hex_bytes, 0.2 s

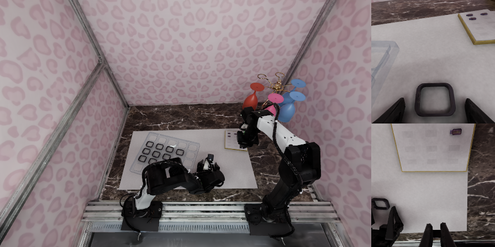R 274 767 415, -9 100 -4, 98 8 -17, 12. L 93 872 367, 20 47 86, 97 2 -24, 76. Camera 887, -4 79 61, 100 5 0

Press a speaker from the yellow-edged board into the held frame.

800800800800800800FFF8057FB7FE7FD7F67FB314
